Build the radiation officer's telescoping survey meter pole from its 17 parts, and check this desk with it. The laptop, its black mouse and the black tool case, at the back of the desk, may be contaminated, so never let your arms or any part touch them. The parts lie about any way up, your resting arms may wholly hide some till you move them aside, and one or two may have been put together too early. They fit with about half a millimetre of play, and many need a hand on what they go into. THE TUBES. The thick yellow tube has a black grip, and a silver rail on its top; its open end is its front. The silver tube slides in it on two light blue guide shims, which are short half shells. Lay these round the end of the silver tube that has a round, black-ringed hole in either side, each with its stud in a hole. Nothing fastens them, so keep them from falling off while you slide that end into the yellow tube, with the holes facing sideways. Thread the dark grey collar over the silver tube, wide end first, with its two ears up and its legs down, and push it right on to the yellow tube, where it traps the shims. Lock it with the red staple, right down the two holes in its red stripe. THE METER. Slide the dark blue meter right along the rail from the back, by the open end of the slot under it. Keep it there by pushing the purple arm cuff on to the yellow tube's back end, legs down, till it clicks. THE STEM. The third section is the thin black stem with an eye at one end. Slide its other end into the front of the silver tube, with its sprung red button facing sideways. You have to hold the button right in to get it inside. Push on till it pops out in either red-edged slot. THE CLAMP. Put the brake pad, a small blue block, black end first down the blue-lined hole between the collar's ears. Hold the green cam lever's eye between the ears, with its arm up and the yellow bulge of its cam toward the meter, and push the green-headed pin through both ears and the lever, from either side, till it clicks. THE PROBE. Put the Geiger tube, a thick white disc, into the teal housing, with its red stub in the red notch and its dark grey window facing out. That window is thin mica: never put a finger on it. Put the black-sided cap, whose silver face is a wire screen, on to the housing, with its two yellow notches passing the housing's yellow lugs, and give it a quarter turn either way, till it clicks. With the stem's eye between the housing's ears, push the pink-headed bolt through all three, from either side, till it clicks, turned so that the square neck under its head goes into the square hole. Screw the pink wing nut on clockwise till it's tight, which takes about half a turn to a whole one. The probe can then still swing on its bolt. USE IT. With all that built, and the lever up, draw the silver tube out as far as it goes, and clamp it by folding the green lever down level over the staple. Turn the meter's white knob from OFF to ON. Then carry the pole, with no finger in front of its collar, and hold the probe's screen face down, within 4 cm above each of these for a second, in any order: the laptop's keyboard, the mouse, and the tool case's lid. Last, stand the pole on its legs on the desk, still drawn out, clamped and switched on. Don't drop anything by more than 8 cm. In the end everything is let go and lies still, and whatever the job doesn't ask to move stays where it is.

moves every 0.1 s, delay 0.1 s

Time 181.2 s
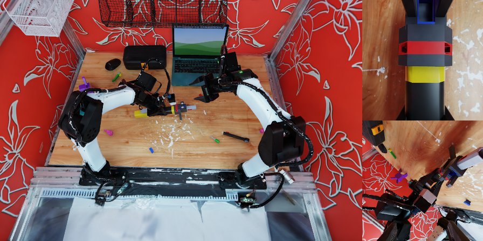C563 R512667367424561521532564430058 L486708366556582505503504400033

L499501495
L499500498
hold
hold
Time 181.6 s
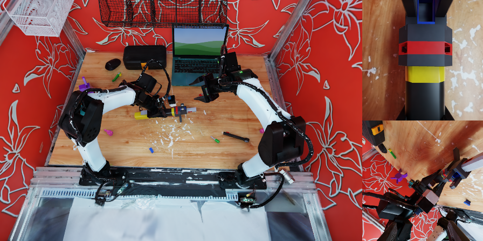C563 R512667367424561521532564430058 L486709364557582502502501400033

hold
L500502501
L500505501
L500505501
L501507502501500499490
L502509504
L502508505
